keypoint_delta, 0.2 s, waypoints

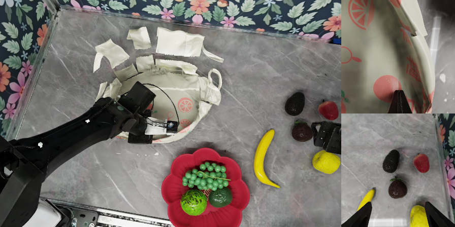R 421 575 129, 10 81 57, 98 0 -18, 80. L -71 711 147, 33 94 -4, -8 -1 -100, 2. Camera 732, -1 96 29, 100 1 0

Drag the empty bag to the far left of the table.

R500500500495500501504500499 L482476518500499503500499494
